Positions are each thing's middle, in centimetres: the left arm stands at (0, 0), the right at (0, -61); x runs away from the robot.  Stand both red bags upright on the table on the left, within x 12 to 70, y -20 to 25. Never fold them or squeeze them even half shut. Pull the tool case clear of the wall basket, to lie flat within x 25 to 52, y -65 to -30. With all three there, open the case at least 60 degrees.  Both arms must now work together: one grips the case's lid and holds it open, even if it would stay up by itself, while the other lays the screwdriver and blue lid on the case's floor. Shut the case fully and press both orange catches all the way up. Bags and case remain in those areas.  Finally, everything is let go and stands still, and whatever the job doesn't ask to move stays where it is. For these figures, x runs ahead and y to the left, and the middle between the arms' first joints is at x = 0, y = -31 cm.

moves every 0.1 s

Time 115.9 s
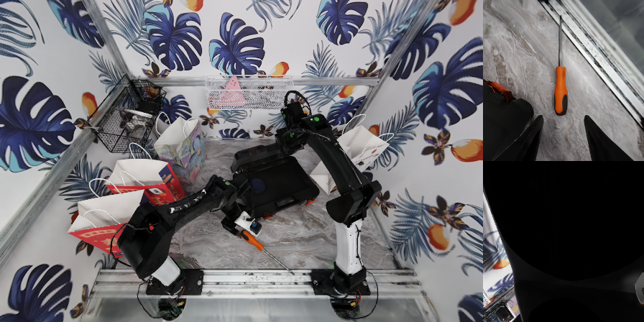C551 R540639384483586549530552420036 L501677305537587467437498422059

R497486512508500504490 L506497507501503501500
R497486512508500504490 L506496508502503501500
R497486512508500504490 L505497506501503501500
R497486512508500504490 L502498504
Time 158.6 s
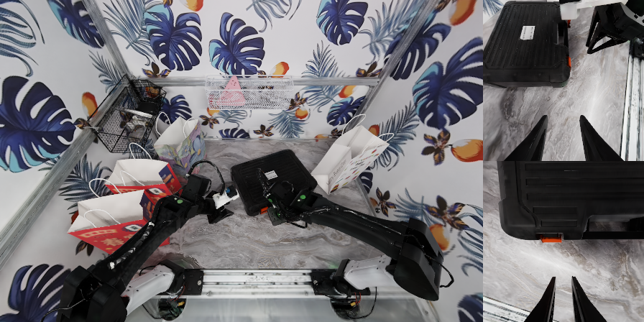C551 R534674321485594531593503536027 L486664322567571523534498406047

R548464504522500507518
R534477503515499503509
R518491500508498500500
R506505497501497497500
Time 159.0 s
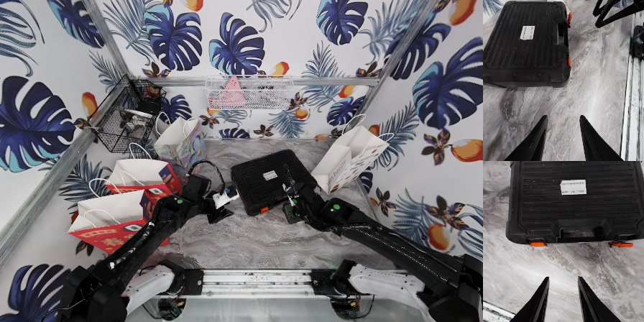C551 R544664323480586548594503533039 L486664322567571523534498406047

R504510495498497497500
R504510494498498497500
R504509494498498498500
R503507495
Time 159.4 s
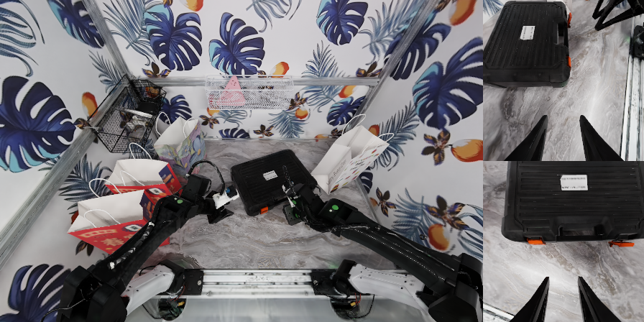C551 R544666323482586547594501535039 L486664322567571523534498406047

R502503497
R500500498
R500500498
hold
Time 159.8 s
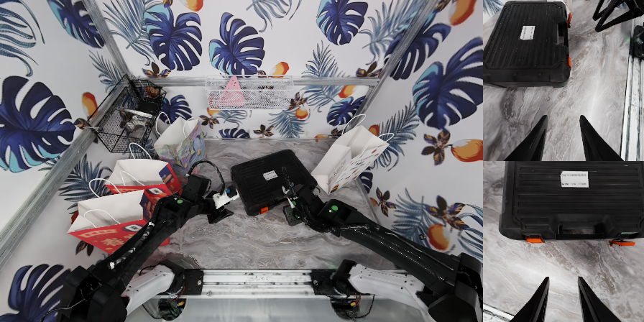C551 R545667322482587546594500535039 L486664322567571523534498406047

hold
R499498499
hold
hold
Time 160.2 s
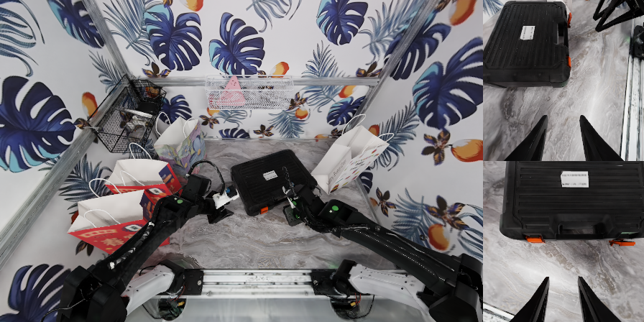C551 R545667322482587546593501536039 L486664322567571523534498406047

hold
hold
hold
hold
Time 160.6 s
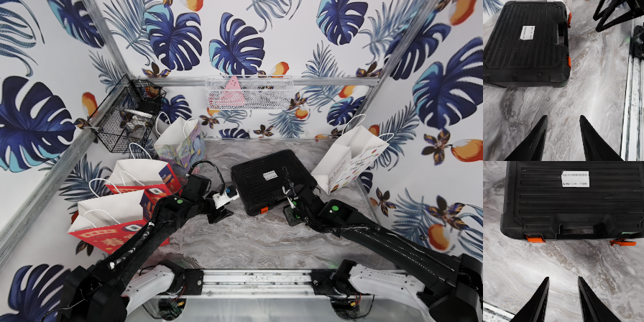C551 R544667322481587546593501536039 L486664322567571523534498406047

hold
hold
hold
hold
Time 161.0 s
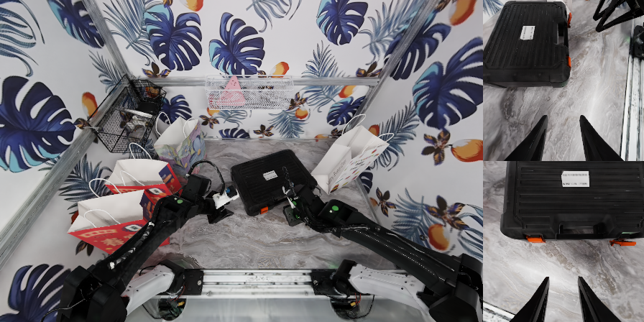C551 R544667322481587546593501536039 L486664322567571523534498406047

hold
hold
hold
hold
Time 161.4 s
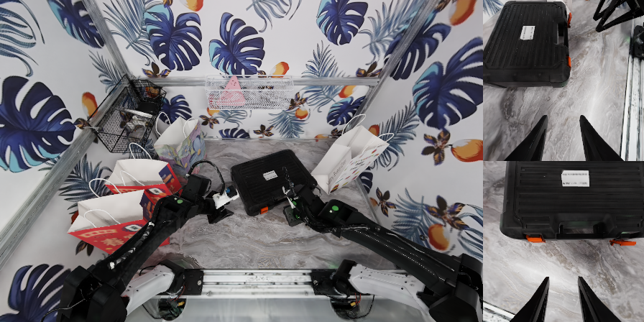C551 R545667322482587546593501536039 L486664322567571523534498406047

done
